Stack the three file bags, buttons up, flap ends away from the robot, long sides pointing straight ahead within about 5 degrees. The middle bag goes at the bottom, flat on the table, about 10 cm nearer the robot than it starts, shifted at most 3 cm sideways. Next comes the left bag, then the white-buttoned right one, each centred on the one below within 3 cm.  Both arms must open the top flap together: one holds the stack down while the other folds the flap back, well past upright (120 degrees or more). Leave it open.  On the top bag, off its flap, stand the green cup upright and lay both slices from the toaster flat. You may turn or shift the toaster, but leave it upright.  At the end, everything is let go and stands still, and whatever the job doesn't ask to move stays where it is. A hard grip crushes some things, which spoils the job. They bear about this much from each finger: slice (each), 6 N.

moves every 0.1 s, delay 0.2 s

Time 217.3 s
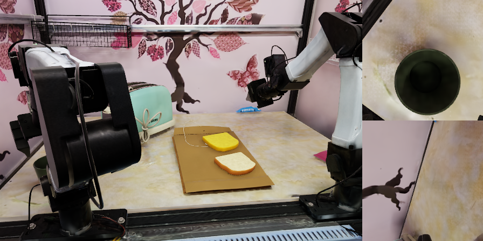C520 R568569492471546584531587462000 L420572386468587538576499565087

L504522501499502499500
L502518501
L501514502
L500510502
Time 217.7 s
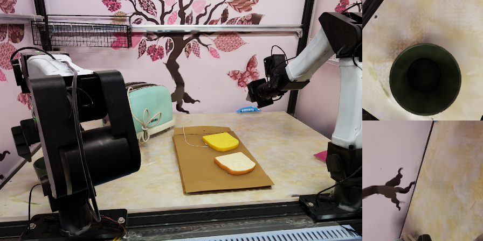C520 R568569492471546584531587462000 L421576385469587539577499563091

L500508502
L499508501
L499507501
L500508500
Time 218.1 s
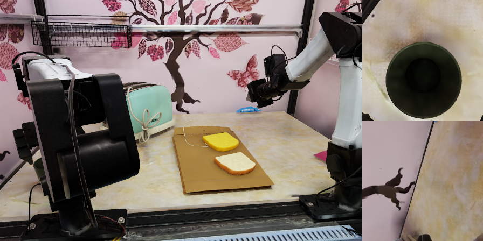C520 R568569492471546584531587462000 L422577386469587539578499563091

L500508500
L500506500
L499503501
L499501501
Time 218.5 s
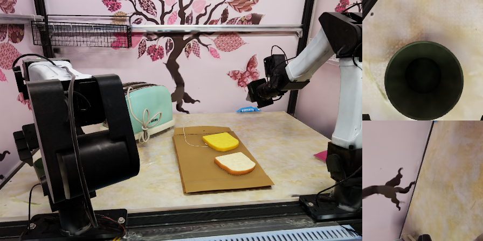C520 R568569492471546584531587462000 L422578385469587539578499563091

hold
hold
hold
L499503501
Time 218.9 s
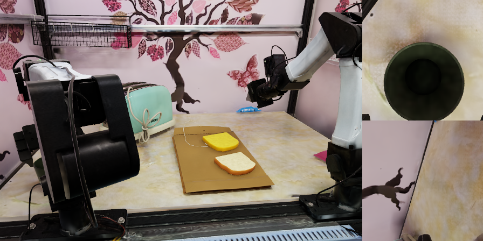C520 R568569492471546584531587462000 L421579386469587539577499563091

L498506502
L496514505
L493520509
L491524512500502500500
L489524515
L487522517502502501500
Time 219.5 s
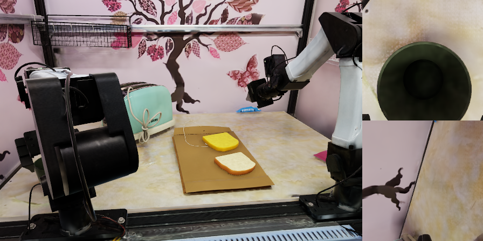C520 R568569492471546584531587462000 L421583387469587538577499563091

L487520518503502502500
L489513517504502502500
L491507515505502502500
L494500512505501502500
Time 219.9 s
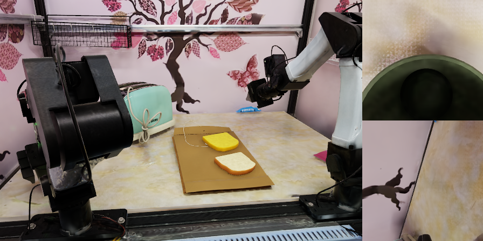C520 R568569492471546584531587462000 L418594389470589535577501563091

L497499508503501501500
L499499505
L500500503
hold
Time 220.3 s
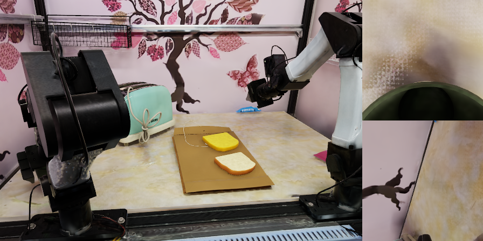C520 R568569492471546584531587462000 L416595392468587538577501563091

hold
hold
hold
hold
